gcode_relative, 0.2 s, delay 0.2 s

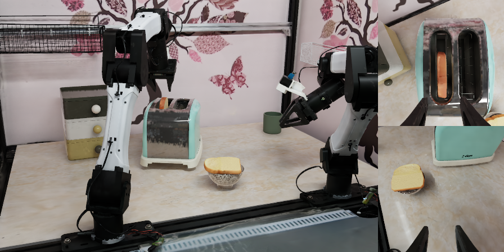R 180 -242 168, 41 67 -62, 85 -53 -1, 37. L 418 58 247, 42 -22 -88, -45 -89 0, 42. Camera -784 407 488, 90 -33 -28, -34 -94 0

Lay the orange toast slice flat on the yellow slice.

T1 G91 G1 X0.0 Y0.0 Z0.0 A0.0 B0.0 C0.0 S37.6
T2 G91 G1 X4.7 Y-1.7 Z-10.0 A0.2 B0.3 C0.0 S31.9
